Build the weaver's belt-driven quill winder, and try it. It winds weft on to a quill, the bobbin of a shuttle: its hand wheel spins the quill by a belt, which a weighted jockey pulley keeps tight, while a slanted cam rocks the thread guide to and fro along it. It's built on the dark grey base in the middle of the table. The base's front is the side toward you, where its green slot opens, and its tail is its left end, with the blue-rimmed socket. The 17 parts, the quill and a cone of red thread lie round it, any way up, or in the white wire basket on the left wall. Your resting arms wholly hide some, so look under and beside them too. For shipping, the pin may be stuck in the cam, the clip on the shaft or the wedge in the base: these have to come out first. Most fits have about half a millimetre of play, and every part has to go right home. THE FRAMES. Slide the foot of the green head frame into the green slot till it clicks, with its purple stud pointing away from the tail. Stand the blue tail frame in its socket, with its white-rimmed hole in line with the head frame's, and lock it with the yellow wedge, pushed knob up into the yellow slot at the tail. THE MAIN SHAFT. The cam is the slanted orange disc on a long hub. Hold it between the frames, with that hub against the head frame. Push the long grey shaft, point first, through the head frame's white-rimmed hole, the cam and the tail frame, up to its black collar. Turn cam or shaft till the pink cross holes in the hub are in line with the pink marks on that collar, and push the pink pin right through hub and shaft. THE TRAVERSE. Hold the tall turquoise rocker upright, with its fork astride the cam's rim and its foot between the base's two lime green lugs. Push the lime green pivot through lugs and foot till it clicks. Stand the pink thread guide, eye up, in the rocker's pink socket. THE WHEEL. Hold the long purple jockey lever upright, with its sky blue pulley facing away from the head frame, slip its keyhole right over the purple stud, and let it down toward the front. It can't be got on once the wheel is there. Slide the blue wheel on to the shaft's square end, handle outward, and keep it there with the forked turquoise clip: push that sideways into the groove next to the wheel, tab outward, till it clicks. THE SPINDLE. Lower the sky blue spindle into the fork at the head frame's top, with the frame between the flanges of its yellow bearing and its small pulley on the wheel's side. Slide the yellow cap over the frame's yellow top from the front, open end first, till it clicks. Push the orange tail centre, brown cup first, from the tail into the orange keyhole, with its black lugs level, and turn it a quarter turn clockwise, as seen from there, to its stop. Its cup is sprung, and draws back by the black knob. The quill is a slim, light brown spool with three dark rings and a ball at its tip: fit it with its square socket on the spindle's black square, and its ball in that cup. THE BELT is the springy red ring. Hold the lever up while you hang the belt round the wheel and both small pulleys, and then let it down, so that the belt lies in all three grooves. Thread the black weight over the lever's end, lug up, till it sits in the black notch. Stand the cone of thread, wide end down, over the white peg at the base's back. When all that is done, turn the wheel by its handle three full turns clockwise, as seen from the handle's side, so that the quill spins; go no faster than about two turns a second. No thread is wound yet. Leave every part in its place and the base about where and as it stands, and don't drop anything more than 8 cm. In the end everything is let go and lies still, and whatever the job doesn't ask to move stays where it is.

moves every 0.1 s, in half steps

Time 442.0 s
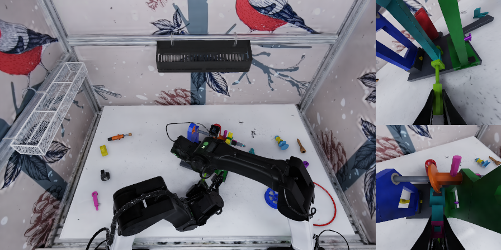C550 R523676366527569567592503460017 L514709350511542590580550467014

R500500500500500500505
hold
R501500502500500500495
hold
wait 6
L503498508500498500500
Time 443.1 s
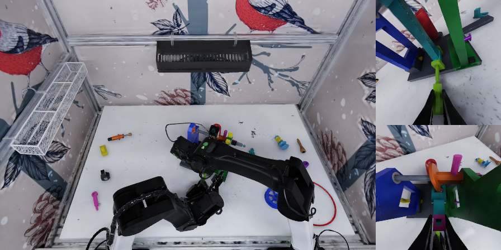C550 R522676366527569567592503461020 L514709350511543590580550467014

L505498514
L507498520
L510500523
L506500518
L507498515
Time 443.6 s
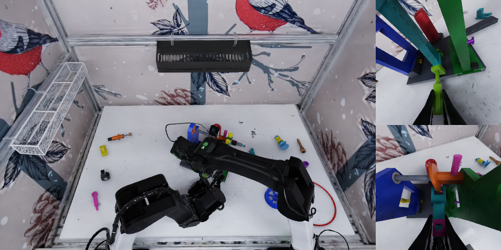C550 R522677366527569567592503461020 L515709354510543590580551467014

L505500514
L507500515
L508500517
L506500518
L507500515
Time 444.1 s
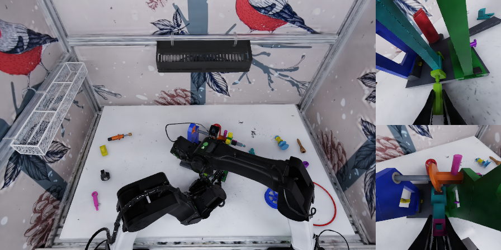C550 R522677366527569567592503461020 L516709356509543590580551468014

L506500511
L503500508
L501500504
hold
hold
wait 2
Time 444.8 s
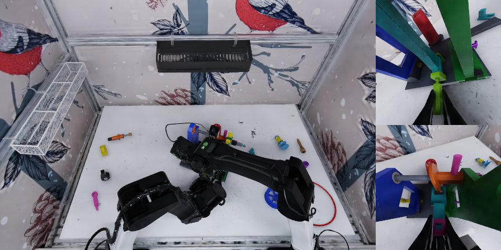C550 R522677366527569567592503461020 L517709357510543590580551467014

hold
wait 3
L502498503
L503498508
L507496512
L508494517
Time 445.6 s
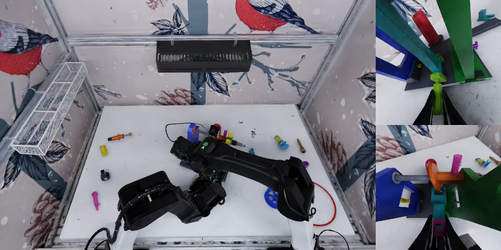C550 R522677366527569567592503461020 L517709358510543590580550467014

L510492520500500497500
L510492520
L507492512
L505492509
L506492508
L506492508
L506492508
L506492508
L506492508
L506492508
L506492508
L506492508
L505492506
L506492508
L506492508
L504496505
L501498502500500500500
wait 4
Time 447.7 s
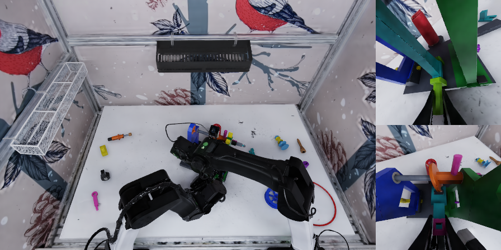C550 R522677366527569567592503461020 L518709360510543590580550467014

L501498502500500500514
L501498502500500500511
L499502498498500501507
L486524485495502509500
L483532481493502513500
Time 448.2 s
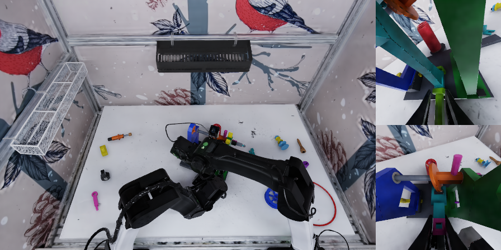C550 R522677366527569567592503461020 L520705362512539591583546469025

L483530481493502513500
L486526485493502510500
L491518492495500509500
L495512494496500505500
L498506497
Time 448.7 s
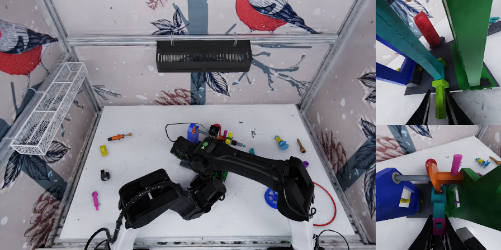C550 R522677366527569567592503461020 L518708361510542590581550468025

hold
hold
R500500500500500500520
R500500500500500500520
R500500500500500500511
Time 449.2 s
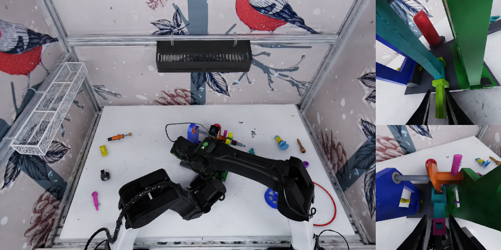C550 R522677366527569567592503461039 L517709361509543590580550468025

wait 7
R497490492
R494482482
R491470475
R483458465
R480454465 L501496489
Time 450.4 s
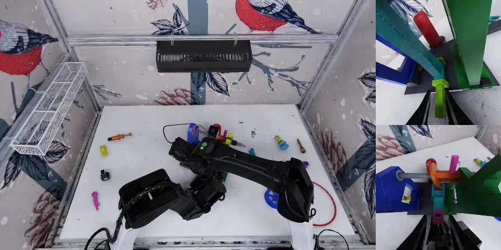C550 R521673363526569567592502461040 L517709360509543590581550468025

R486458465 L502492476
R496472478 L500486467
R500482487 L497478467
R501490494 L494466472
R499490496 L495462471
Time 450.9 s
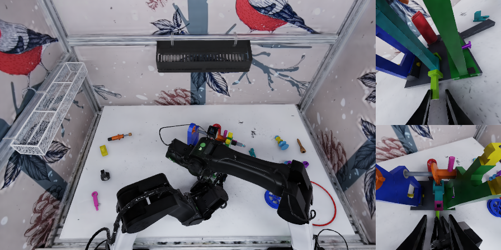C550 R520670359526570567592502461040 L518708354510543590580550467025

R498490497 L495466474502498499500
R496490498 L494468479500498503500
R494492499 L485476487498494507500
R494494499 L477482490497492512500
L467490493496490518500
